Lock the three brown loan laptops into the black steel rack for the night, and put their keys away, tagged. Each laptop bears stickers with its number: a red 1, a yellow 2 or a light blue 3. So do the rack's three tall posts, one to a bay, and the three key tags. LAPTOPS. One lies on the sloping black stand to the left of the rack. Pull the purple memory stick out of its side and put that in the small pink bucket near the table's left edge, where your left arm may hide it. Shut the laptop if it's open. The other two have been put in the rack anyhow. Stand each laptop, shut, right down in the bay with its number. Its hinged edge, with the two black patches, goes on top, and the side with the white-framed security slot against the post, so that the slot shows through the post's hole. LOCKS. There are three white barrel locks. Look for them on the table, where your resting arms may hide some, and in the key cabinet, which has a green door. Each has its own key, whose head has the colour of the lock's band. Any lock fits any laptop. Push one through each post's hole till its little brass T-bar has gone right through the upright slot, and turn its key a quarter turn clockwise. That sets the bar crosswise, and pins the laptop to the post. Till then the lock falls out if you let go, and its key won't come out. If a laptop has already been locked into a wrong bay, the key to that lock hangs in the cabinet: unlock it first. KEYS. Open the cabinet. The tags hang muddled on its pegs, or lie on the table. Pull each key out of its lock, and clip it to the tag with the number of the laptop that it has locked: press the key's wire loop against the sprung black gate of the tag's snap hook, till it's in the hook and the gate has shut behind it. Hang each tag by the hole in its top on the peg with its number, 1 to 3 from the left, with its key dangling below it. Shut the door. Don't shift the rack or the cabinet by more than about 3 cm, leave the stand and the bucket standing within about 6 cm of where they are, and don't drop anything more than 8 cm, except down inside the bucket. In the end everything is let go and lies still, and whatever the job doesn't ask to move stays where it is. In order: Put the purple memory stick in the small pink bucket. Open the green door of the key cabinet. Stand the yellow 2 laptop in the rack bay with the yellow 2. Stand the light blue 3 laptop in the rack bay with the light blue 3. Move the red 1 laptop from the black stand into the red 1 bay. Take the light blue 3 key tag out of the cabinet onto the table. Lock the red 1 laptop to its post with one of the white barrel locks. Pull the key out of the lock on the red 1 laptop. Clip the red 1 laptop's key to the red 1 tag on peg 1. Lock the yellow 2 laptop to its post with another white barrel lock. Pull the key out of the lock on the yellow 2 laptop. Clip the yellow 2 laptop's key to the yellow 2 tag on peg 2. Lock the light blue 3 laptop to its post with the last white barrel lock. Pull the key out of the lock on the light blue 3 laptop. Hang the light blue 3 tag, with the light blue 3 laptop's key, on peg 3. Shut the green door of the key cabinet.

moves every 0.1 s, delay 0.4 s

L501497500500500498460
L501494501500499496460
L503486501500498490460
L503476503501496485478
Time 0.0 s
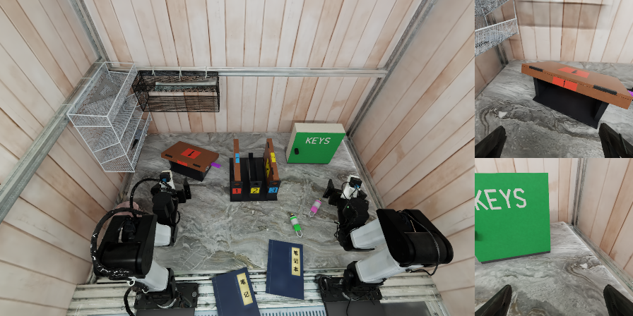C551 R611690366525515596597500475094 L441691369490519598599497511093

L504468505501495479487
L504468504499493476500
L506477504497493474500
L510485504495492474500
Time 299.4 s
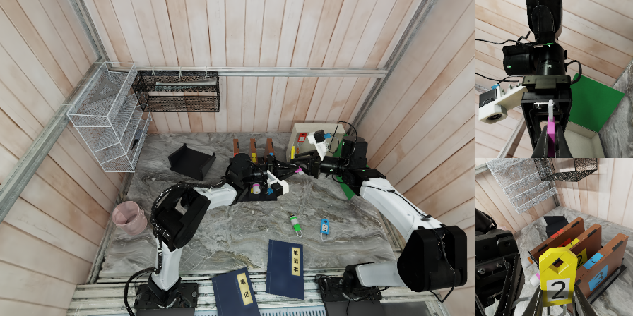C551 R553655369415529543551531580029 L556651355599486502514591461006

R498500496 L497498503493494503496
R498500497 L492500501494494502496
R500501498 L489505500494494502496
R503502501 L487513501494495502496
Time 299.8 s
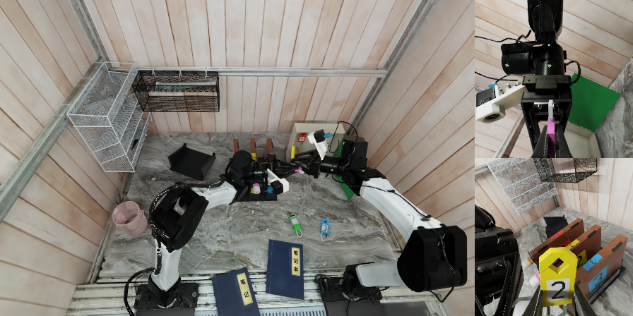C551 R553655368414529542550530581029 L555650354599488502512590458005

R507503505499505498490 L487517503494495502496
R510503507499506498490 L487519505494495502496
R510503508500506498490 L488519505494496503496
R509502508500506498490 L490514503495497502496
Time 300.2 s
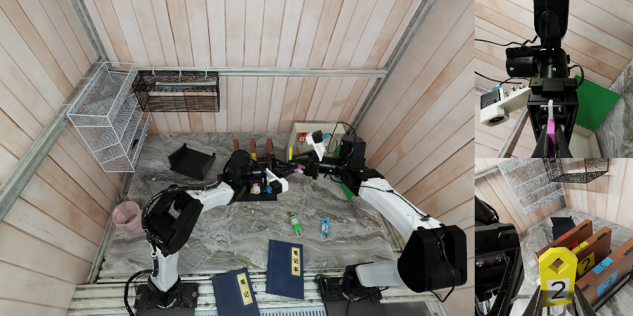C551 R550654366411527537544532584029 L553647352599488503512590458005

R507503506500505498490 L491511501496497501496
R506504506500504498490 L491510499496498501496
R505505506499504498490 L491508498497499500496
R503505504499503498490 L492504498
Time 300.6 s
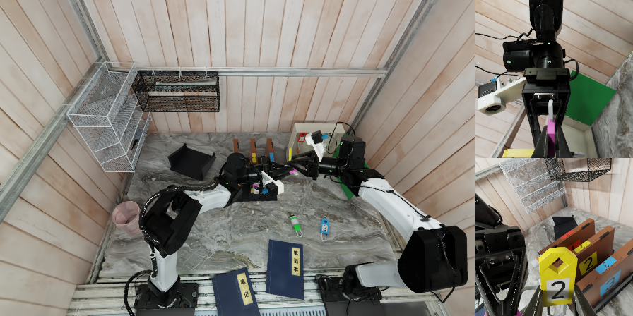C551 R550654365411527537545532584029 L550651354599489506512589457005

R501504503 L494502497
R500503502 L497502496
L497502496
L498502496
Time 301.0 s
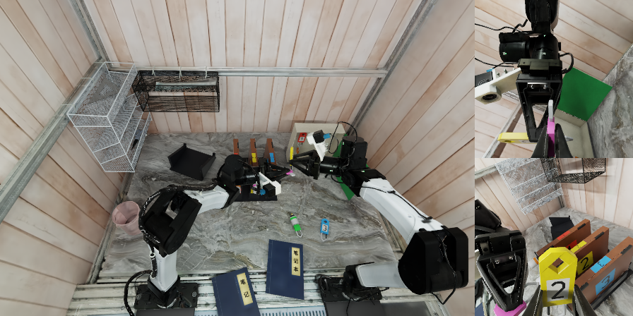C551 R552654367413528540548531582029 L548654354599490507512589456005

L498502496
L499500498
hold
hold
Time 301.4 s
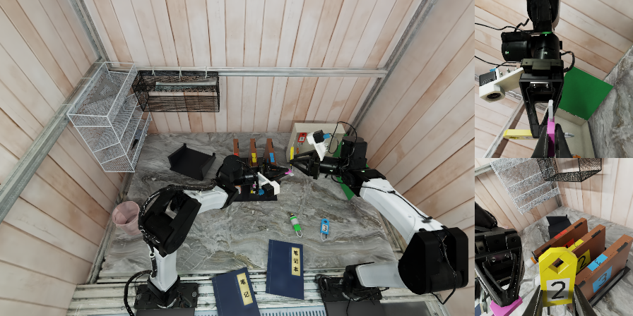C551 R552654367414529541549531581029 L547654354599490508512589455005

hold
hold
L504500498
L508498497
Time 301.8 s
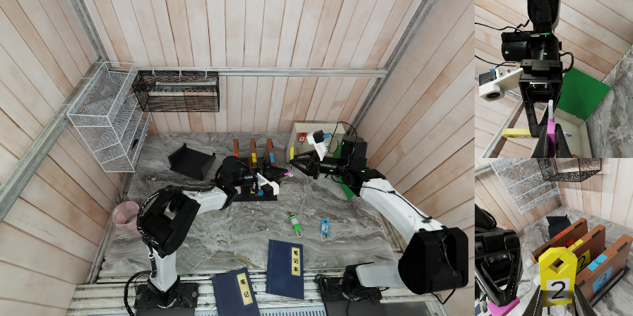C551 R552654367414529541549531581029 L547654353599490508513588454005

L513496496
L518494497
L521492498
L521491502
L516496507500497501496
L513502511499497501496
L510507514499497502496
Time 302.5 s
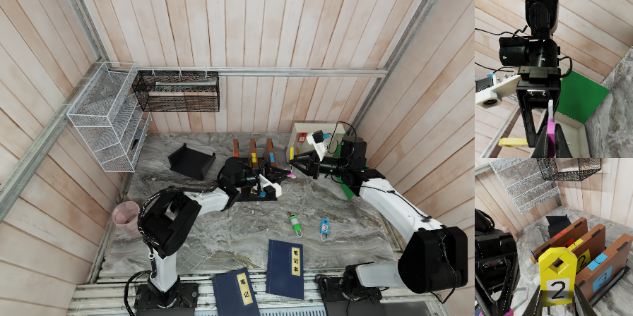C551 R552655367414530541549531581030 L551653351599489506512588454005

L510511515499497502496
L510515516498498503496
L510516516498498503496
L509515516498498503496
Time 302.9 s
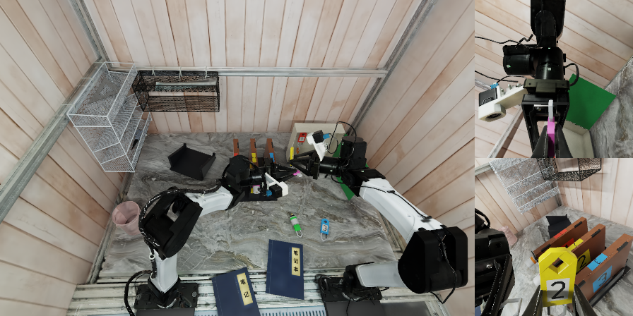C551 R552655367414530541549531581030 L553649351599488506514588455005

L509514514499498502496
L509514514
L509514514
R499498498 L509515515
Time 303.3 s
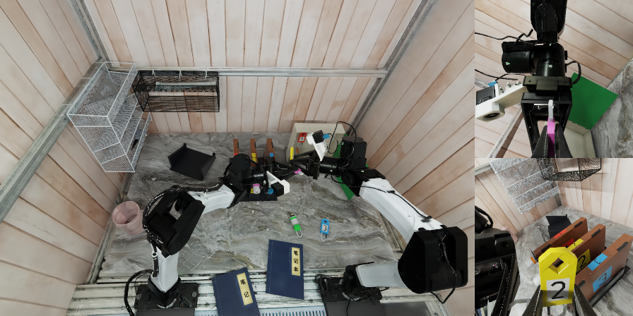C551 R552655367414530541549531581030 L555650353599488506513588455005

R498497497 L509515515
R497497496 L508515515499498502496
R496497496501497501490 L508515516499498502496
R495497495501497502490 L507515515498498502496
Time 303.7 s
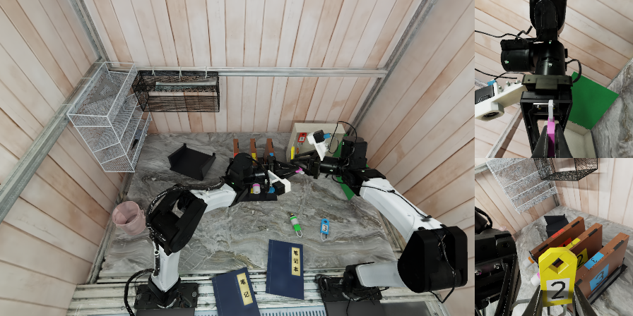C551 R553655368415530543551531580030 L556651354599488506513588455005

R495497495500496502490 L507515514498497502496
R494497494500496502490 L506515514498496502496
R494497494500496502490 L506515514498496503496
R494497494500496502490 L506515514498496503496
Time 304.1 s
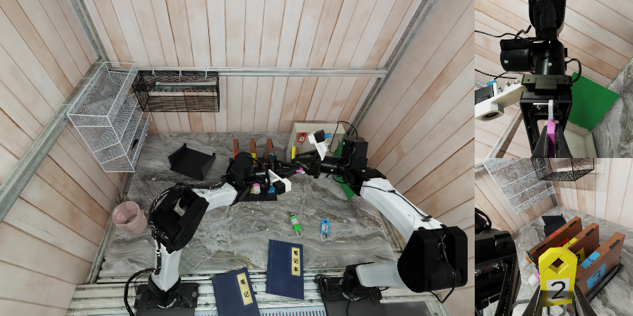C551 R554655369416531544553531579030 L557651355599488504513589456005

R494497494500496502490 L506515514498496503496
R494497494500496502490 L506515514498496503496
R494497494500496502490 L506515514498496503496
R494497494500496502490 L506515514498496503496
R493498493500496502490 L505515513497496503496
R493498493499496502490 L505515512497496503496
R493498493499496502490 L505515512497496503496
R493498493499496502490 L505515512497496503496
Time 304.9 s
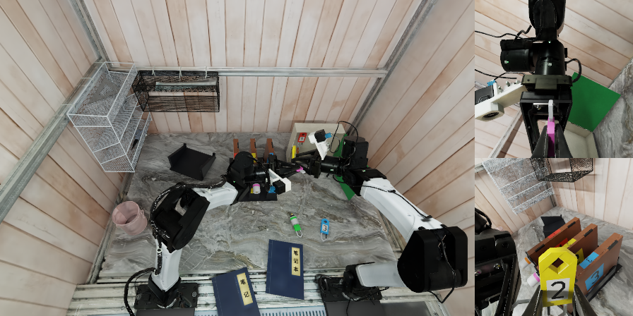C551 R554655369416530545553530579030 L557651355599488504513589456005

R493498493499496502490 L505516512497496503496
R493498493499496502490 L505517512496496503496
R493498493499496502490 L506518512496496503496
R493498493499496502490 L506519512496496503496
R493498493499496502490 L506520512496496503496
R493498492499496502490 L506520512496496503496
R493498492499495502490 L506521512496496503496
R493498492499495502490 L506521512496496503496
R492498492499495502490 L506521512496496503496
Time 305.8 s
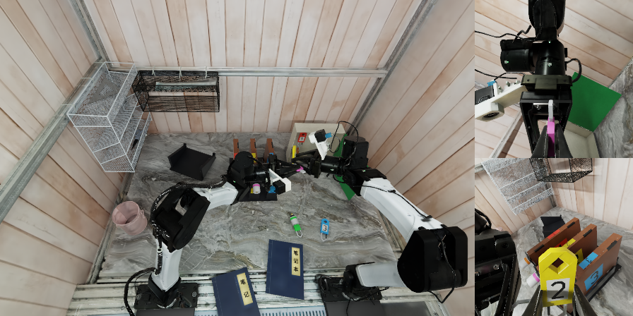C551 R554655369416530545553530579030 L557651355599487504513589457005

R492498492499495502490 L506521512495496504496
R492497492499495502490 L506521512495496504496
R492497492499495502490 L506521512495496504496
R492497492499495502490 L506521512495496504496
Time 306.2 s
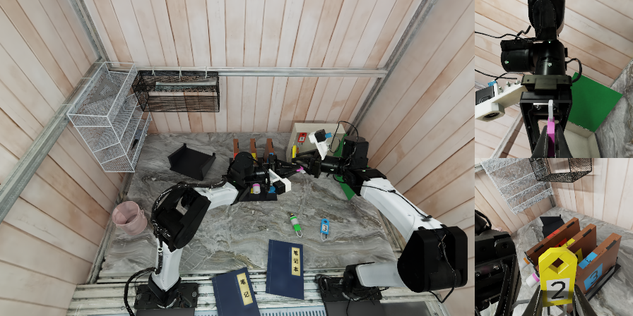C551 R554655370416530545553530579030 L557651355599486504514590458005

R492497492499495502490 L506521512495496504496
R492497492499495502490 L506521512495496504496
R492497492499495502490 L506521512495496504496
R492497492499495502490 L506521512495496504496
R492497492499495502490 L506522511495496504496
R492497492499495502490 L506523510495496504496
R492497492499495502490 L506525509495496504496
R492497492499495502490 L505528508495496504496
R492497492499495502490 L504530507495496504496
R492497492499495502490 L503532505494496504496
R492497492499495502490 L503533505494496505496
R493497492500495502490 L503534504493496505496
R494496493500496502490 L503535503493496505496
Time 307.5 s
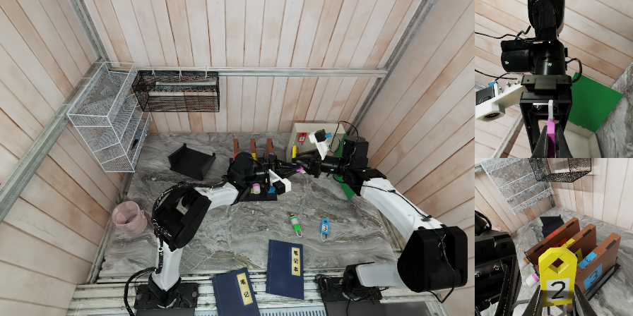C551 R555655370416530545554530579030 L557651355599486504514590459005

R495496494500496502490 L503535503492496506496
R496496495501497502490 L504536503492496506496
R497496496501497502490 L504537503491496507496
R497496497 L504536504491496507496
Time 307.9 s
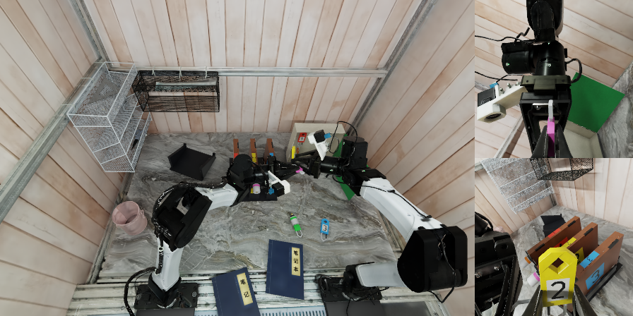C551 R554656369416531544553531579030 L556652354599484504516590461005

R498496498 L505535505490497507496
R499497500 L505532506491497507496
R502498502 L505529506492497506496
R502498502 L505529506492497506496
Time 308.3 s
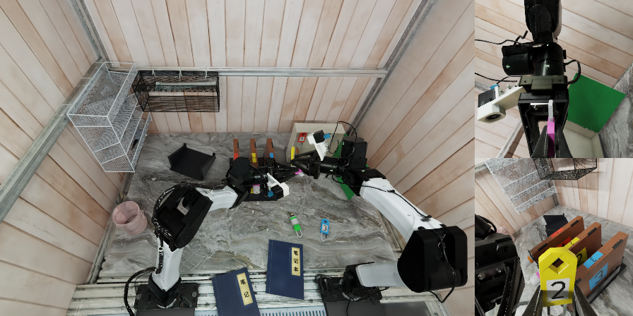C551 R553655368414530541550532581030 L556653353599484505517591461005

R502498502 L505529506492497506496
R502498502 L505529506492497506496
R502498502 L505529506492497506496
R502498502 L505527507492497506496
R502499502 L504526508492497506496
R502499502 L504522509492497506496
R502499502 L503519511492497506496
R502499502 L503515512492497506496
R502498502 L503512512492497506496
R502498502 L503509512492498506496
R501499502 L502506513492497506496
R501499501 L501504511493497505496
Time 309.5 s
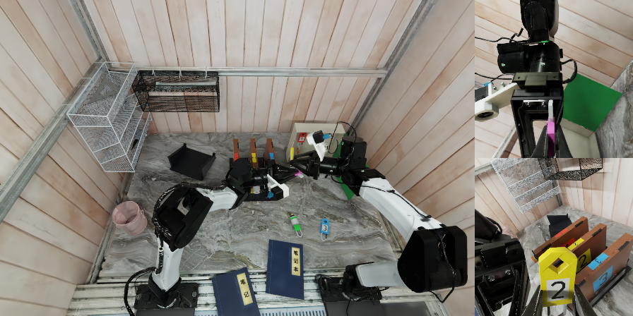C551 R552655367413529540549532581030 L556654353599484505516590460005

L500502509493496505496
L498499506494496504496
L496497502495496503496
R502501501 L494497500496496502496
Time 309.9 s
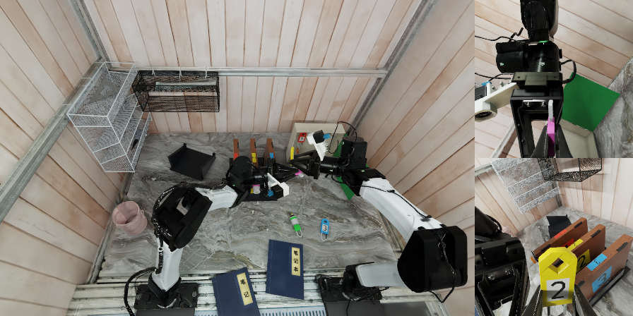C551 R552655367413529541549531582030 L556654354599487503514590458005

R502502502 L491497499497496502496
R504503504499504499490 L487500500498496501496
R506503506499505498490 L485502502498496501496
R508503507500506498490 L485504503498497501496
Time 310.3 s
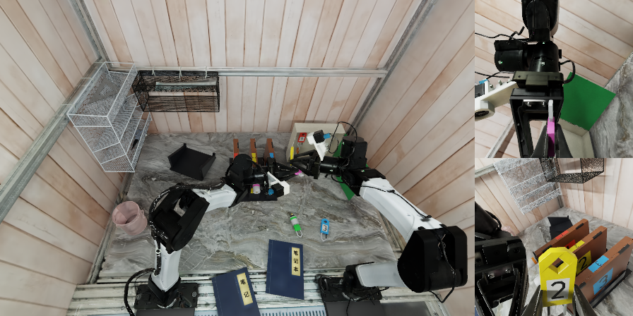C551 R551654367412528539546531583030 L555653353599489504511589456005

R509504507500506497490 L486502502
R508504507500505497490 L489499500
R506504506500505498490 L489497498
R505504505500504498490 L489497496
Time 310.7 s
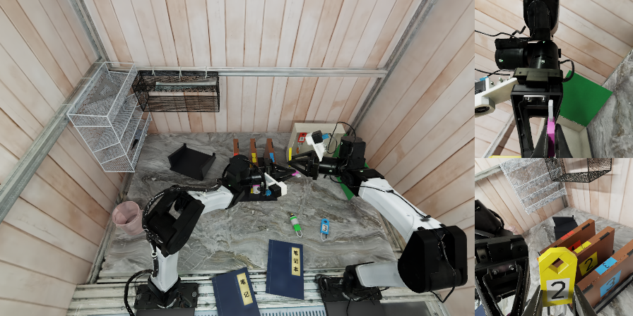C551 R550654365411527537544532584030 L552654353599491507511588454005

R504502504 L489497496
R503502502 L491495495
L494494495502502498496
L496493494502502498496
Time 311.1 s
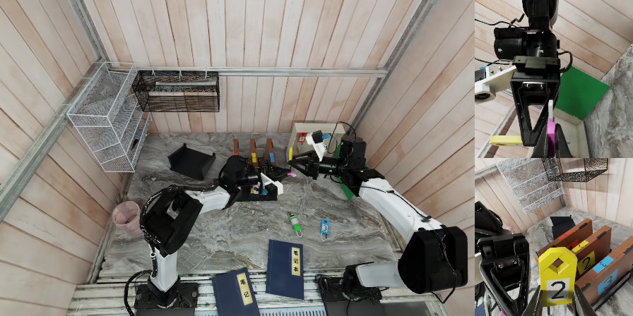C551 R551654366413528539547532582030 L549656354599492509511587453005

L497493494502502498496
L497494494
L497495494
L498495495
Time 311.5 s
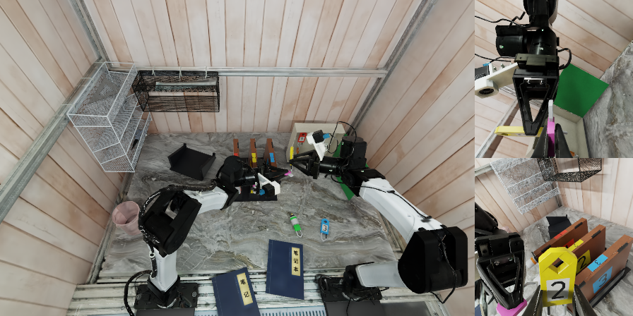C551 R552654367414529541549531581030 L548656355599492509512587453005

L498496497
L499498499
hold
hold
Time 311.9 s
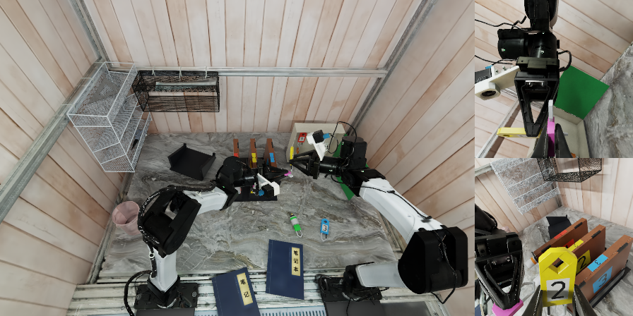C551 R552654367414529541549531581030 L547655353599491508512588454005

hold
L504501499
L507500498
L514499496
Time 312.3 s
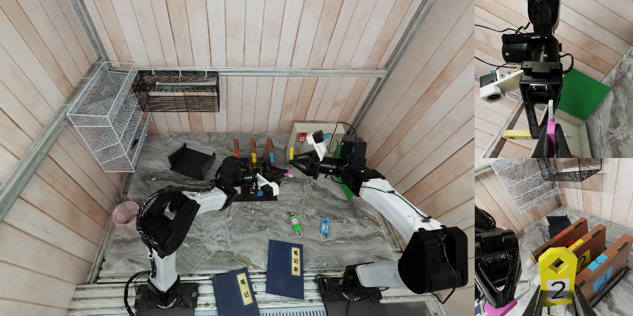C551 R552655367414529541549531581030 L547654353599490507512588454005

L519498495
L522498496
L521498501
L516499508500497501496
L512504513500496501496
L511509515499497502496
L511513515498498502496
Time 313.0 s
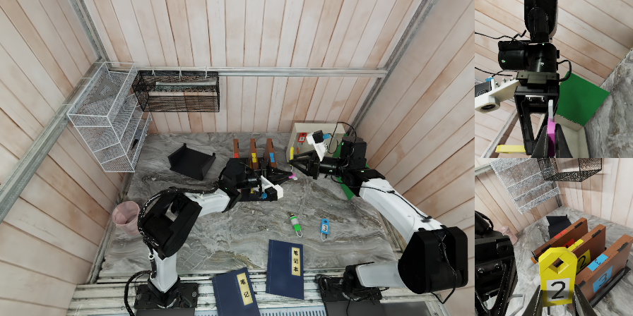C551 R552655367414529541549531581030 L551653350599489505512588454005

L511514515498498502496
L510513514498498502496
L510511514499498502496
L510510513
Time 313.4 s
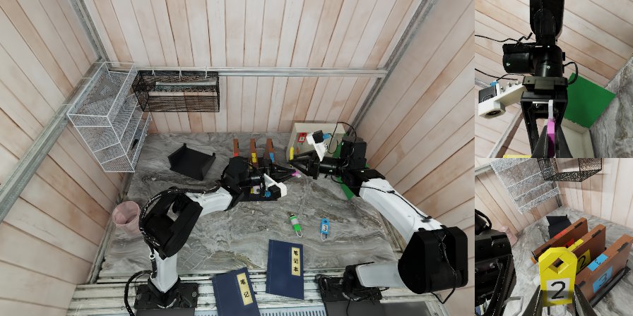C551 R552655367414529541549531581030 L553651351599488506514588455005

L510511513
L509513513499498502496
L509513514499498502496
L509512515
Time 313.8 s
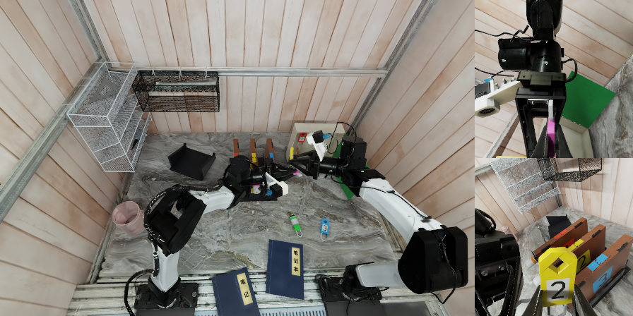C551 R552655367414529541549531581030 L554652353599488506514588455005

L508511514
L508511514
R498500499 L506511513499498502496
R498500499 L506511513499498502496
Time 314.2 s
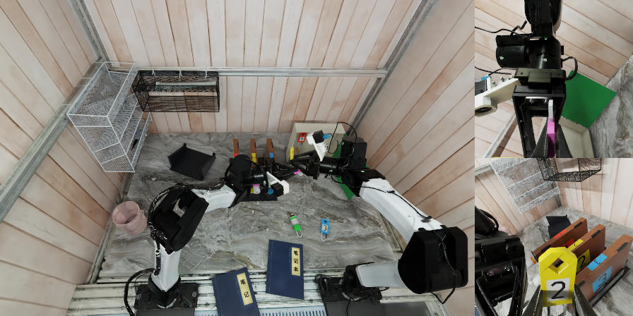C551 R552655367414529542550531581030 L555653354599488506513588455005

R497500499 L506511512498497502496
R497499499 L506511512498497502496
R497500499 L506511512498497502496
R497500499 L506511513498497502496
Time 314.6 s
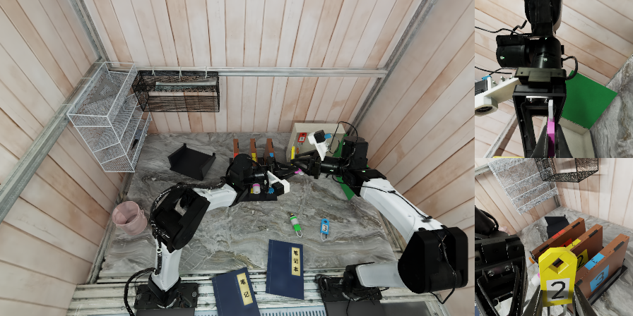C551 R553655368414529542550531581030 L556653355599488505513588455005

R497499498 L505510511498497502496
R495499496499497501490 L504510509498497502496
R494498494499496502490 L503509508498497502496
R494498494499496502490 L503509508498497502496
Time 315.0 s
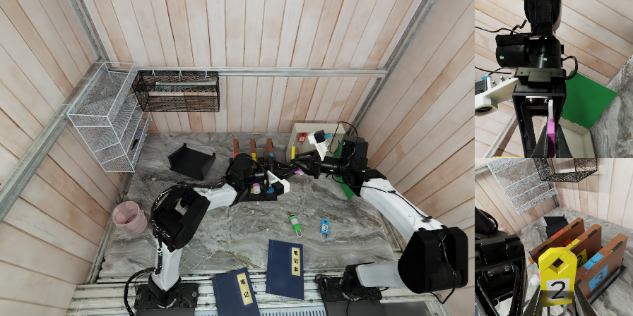C551 R554655369415530544552530580030 L556653356599488505513589455005

R494498494499496502490 L503510508498497502496
R494498494499496502490 L503510508498497502496
R494498494499496502490 L503510508498497502496
R494498494499496502490 L504511508498497502496
R494498494499496502490 L504512508498497502496
R494498494499496502490 L504513508498497502496
R494498494499495502490 L504513508498497502496
R494498493499495502490 L504514507498497502496
R493498493499495502490 L504514507497497502496
R493498493499495502490 L504514507497497502496
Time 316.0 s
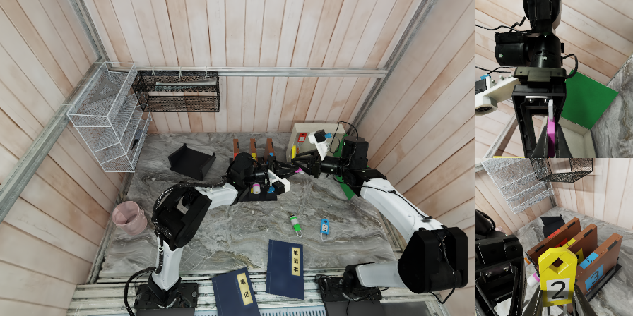C551 R554655369416530545553530579030 L557654356599488505513589456005

R493498493498495502490 L504514507497497503496
R493498493498495503490 L504514507497497503496
R493498493498495503490 L504514507497497503496
R493498493498495503490 L504514507497497503496
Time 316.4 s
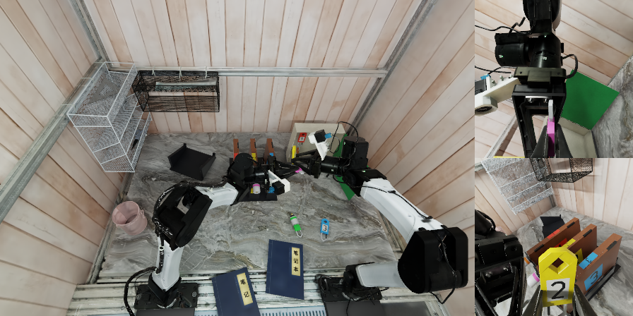C551 R554655369416530545553529579030 L557654356599487504513589456005

R493498493498495503490 L504514507496497503496
R493498493498495503490 L504514507496497503496
R493498493498495503490 L504514507496497503496
R493498493498495503490 L504514507496497503496
R493498493498495503490 L504515506496497503496
R493498493498495503490 L504516506496497503496
R493498493498495503490 L504518504496497503496
R493498493498495503490 L504520502496497503496
R493498493498495503490 L503522500496497503496
R493498493498495503490 L502524500496496503496
R493498493498495503490 L501525499496496503496
R494498494498496502490 L502527498495496504496
R495498495498497502490 L502527498495497504496
R496498496499497502490 L503527499494497504496
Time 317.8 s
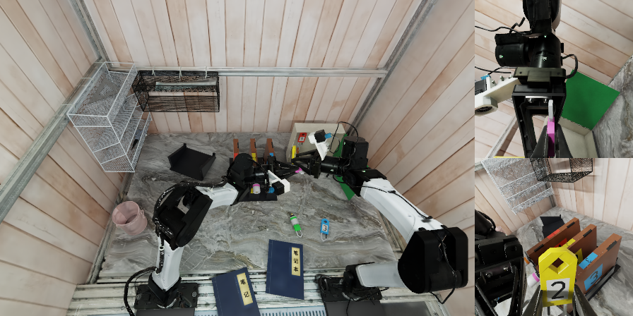C551 R554655369416530545553529580030 L556654356599487505514589458005

R497498497 L503527498494497505496
L503525499494497505496
R505501506500504499490 L502517500496497503496
R508502509501505498490 L502515499497498503496
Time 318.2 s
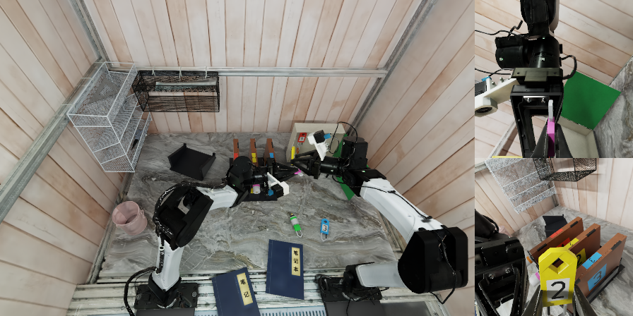C551 R553655368414530542550531581030 L556655355599486505515590459005

R508502509501505498490 L502515498497499503496
R507502508501505498490 L502513497497500503496
R506502507501504498490 L502510497497501502496
R504501507501504498490 L501510497497501502496
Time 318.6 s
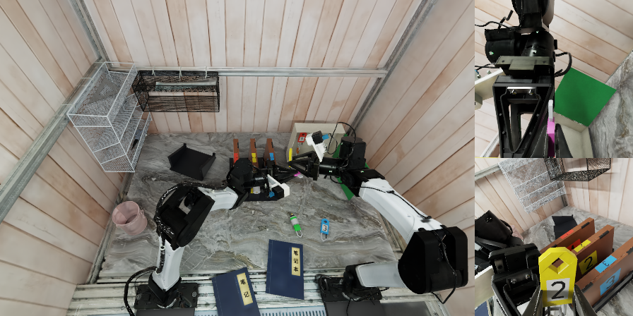C551 R550654365411528537545533583030 L556658356599488508515589457006

R504501506501503498490 L501509497498502502496
R503500505502502499490 L501507498
R502499503 L500505499
R501498502 L500503499
